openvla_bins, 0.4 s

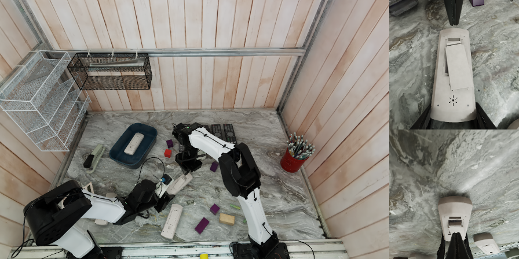R -38 191 925, -17 76 63, 70 54 -47, 0. L -113 276 915, 56 -2 83, 69 55 -46, 48. Camera 891, -1 -64 -77

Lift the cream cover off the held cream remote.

127 128 128 127 127 128 1 128 128 128 128 128 128 114
